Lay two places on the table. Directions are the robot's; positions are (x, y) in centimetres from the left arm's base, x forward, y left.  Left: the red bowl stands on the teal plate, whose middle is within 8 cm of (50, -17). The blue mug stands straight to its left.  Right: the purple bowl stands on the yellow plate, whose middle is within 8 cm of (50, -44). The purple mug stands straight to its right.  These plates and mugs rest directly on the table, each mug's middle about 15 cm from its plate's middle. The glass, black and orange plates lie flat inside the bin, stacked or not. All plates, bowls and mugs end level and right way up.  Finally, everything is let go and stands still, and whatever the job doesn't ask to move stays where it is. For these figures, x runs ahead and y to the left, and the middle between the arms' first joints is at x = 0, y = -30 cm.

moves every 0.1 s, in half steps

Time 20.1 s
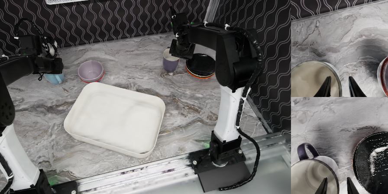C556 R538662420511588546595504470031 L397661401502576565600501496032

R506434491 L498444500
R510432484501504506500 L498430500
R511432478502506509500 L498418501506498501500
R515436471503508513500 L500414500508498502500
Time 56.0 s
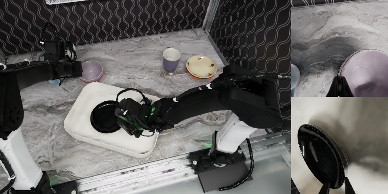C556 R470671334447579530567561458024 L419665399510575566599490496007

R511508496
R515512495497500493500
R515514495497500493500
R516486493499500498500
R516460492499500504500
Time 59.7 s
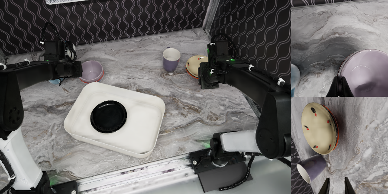C556 R556658384496584554504554416024 L419665399510575566599490496007

R536542539499508506500
R526536537501504504500
R519528533503502505500
R512524529503502505500
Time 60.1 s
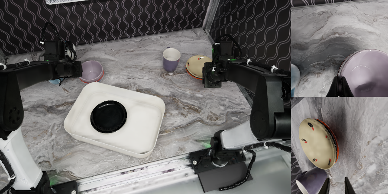C556 R563663389500584554500554416024 L419665399510575566599490496007

R506522526
R501522523501500504500
R499520520
R498520518501500504500
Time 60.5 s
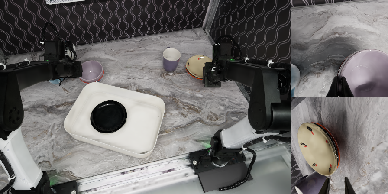C556 R564666391500584554499554416024 L419665399510575566599490496007

R500518518
R502520519501502504500
R500518516
R499514512
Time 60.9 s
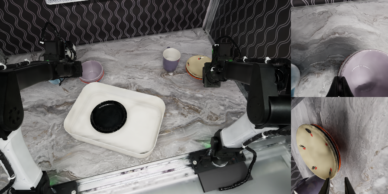C556 R565668393501584554498554416024 L419665399510575566599490496007

R498508510
R498506508
R497508505
R497508505
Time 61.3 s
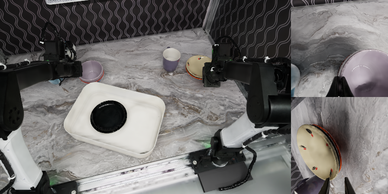C556 R565668393501584554498554416024 L419665399510575566599490496007

R497506505
R497504503
R497500503
R497498503
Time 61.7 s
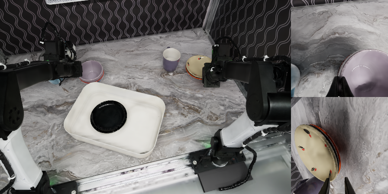C556 R565669394500584554497554416024 L419665399510575566599490496007

R497498503
hold
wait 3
R500512498498500500500
R502520499496500501500
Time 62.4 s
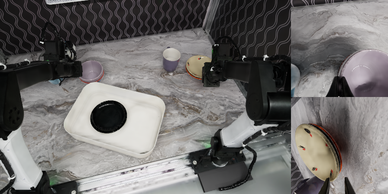C556 R564669394499584554497554416024 L419665399510575566599490496007

R503526497
R505526497
R503518497498498500500
R502518499
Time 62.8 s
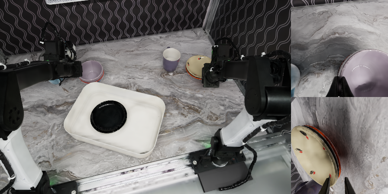C556 R565672395499584554496553416024 L419665399510575566599490496007

R502518500
R501518504500498498500
R501514506
R501506504
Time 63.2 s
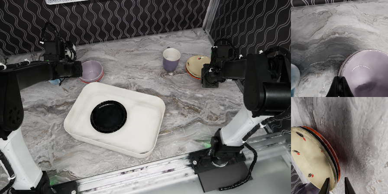C556 R565674396499584554496553416024 L419665399510575566599490496007

R500506500
R501506496
R499506494
R499506494
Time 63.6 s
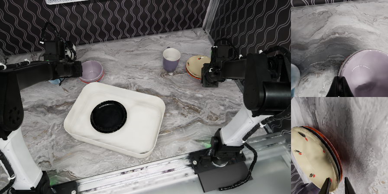C556 R565673397499584555496554416024 L419665399510575566599490496007

R500508492
R500508492
R500508492
R500508492
R500508492
R500506492
